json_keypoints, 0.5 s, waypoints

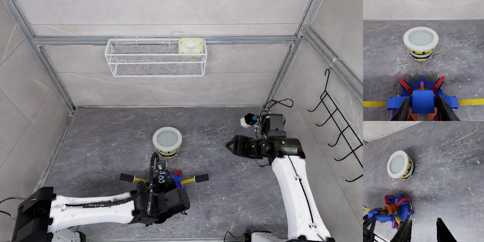R 299 -251 248, 52 42 -74, 8 -89 -45, 33. L 224 7 167, 86 -3 -50, -4 -100 0, 34. Camera -120 -51 885, 65 -1 -76, -2 -100 0
{"right": {"points": [236.0, -301.5, 337.4, 296.5, -227.3, 260.3, 300.9, -274.7, 236.5]}, "left": {"points": [120.3, 11.1, 227.2, 223.0, -19.7, 166.9, 224.9, 34.1, 166.8]}}

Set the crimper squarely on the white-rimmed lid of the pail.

{"right": {"points": [236.1, -301.5, 337.3, 296.6, -226.9, 260.5, 301.0, -275.2, 236.2]}, "left": {"points": [120.3, 11.0, 227.2, 223.1, -14.4, 166.8, 224.7, 28.8, 166.8]}}
